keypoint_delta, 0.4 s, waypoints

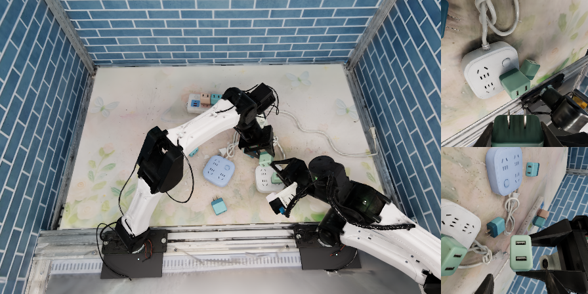R 179 728 304, -58 57 58, -50 -81 29, 47. L 153 755 367, 50 82 -29, 84 -53 -5, 40. Camera 901, 1 89 46, 100 -1 0

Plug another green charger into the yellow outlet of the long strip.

R472531533501496505506504503 L502506501466520500534477495
